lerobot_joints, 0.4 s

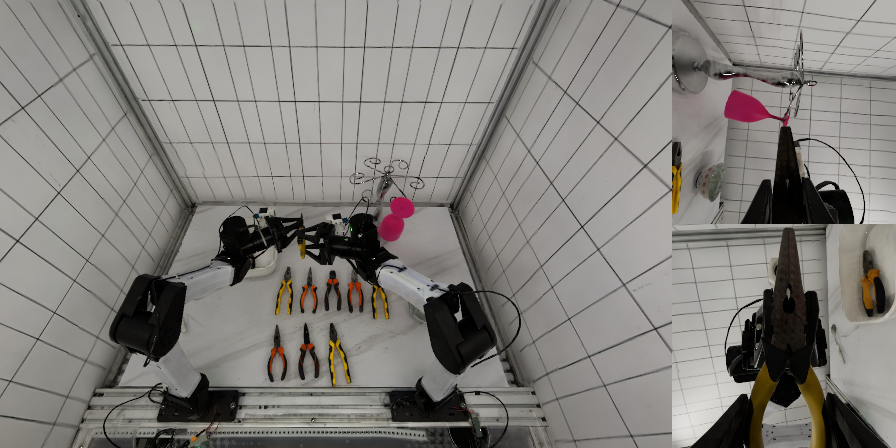R joints 29 97 63 22 -45 88, 358 34 265, 26 96 -13, -12 -10 -99, 59. L joints -17 101 56 44 43 -95, 426 52 256, 49 -87 0, 8 5 100, 20. Camera -116 -55 899, 65 0 -76, 0 -100 0
{"right_j1.pos": 29.1, "right_j2.pos": 97.0, "right_j3.pos": 63.4, "right_j4.pos": 22.5, "right_j5.pos": -44.9, "right_j6.pos": 87.8, "right_grip.pos": 63, "left_j1.pos": -17.2, "left_j2.pos": 100.6, "left_j3.pos": 56.2, "left_j4.pos": 44.1, "left_j5.pos": 43.1, "left_j6.pos": -95.4, "left_grip.pos": 22}

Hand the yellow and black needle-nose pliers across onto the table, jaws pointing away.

{"right_j1.pos": 29.1, "right_j2.pos": 97.1, "right_j3.pos": 63.1, "right_j4.pos": 23.5, "right_j5.pos": -45.0, "right_j6.pos": 88.5, "right_grip.pos": 19, "left_j1.pos": -17.2, "left_j2.pos": 100.6, "left_j3.pos": 56.2, "left_j4.pos": 44.1, "left_j5.pos": 43.0, "left_j6.pos": -95.2, "left_grip.pos": 38}
